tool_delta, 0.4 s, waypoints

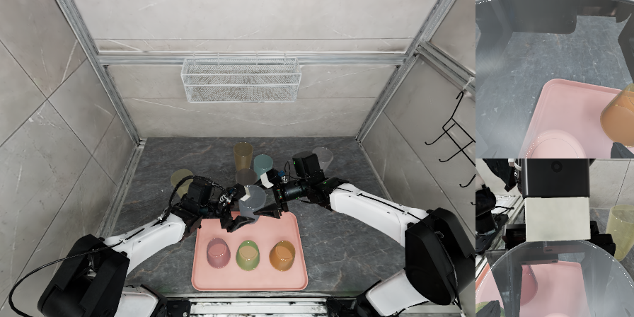R 55 587 322, -95 28 -13, -13 2 99, 81. L 31 641 317, 89 40 20, 22 -2 -97, 74. Camera 800, 0 77 64, 100 0 0

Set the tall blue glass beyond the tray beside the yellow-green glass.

R498501501500500501511 L500497492502500500458
